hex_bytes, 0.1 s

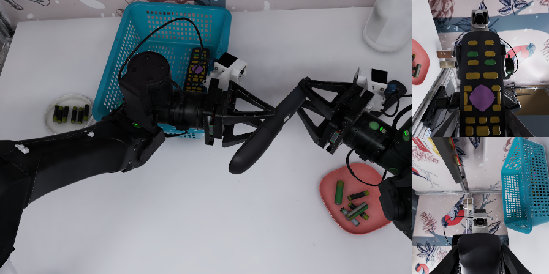R 141 481 330, -75 1 66, -1 100 -2, 47. L 73 481 285, 98 0 -19, 0 -100 0, 49. Camera 724, -3 88 47, 100 3 0

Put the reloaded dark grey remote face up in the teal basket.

80B8047F880280A814FEA800800800800800800EAB
